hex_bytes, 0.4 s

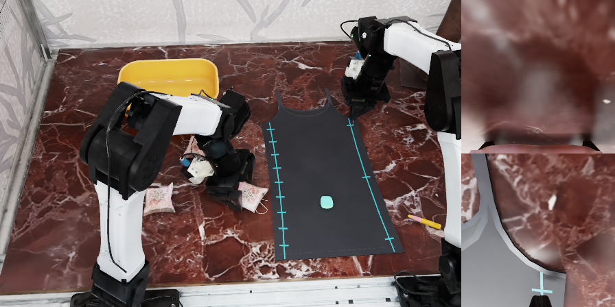R 296 850 772, -13 99 -2, 99 14 5, 1. L 26 868 557, 35 93 -14, 35 1 94, 64. Camera 883, 0 79 61, 100 0 0

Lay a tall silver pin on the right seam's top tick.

80581586C800800800FFF8008008008008008008CE
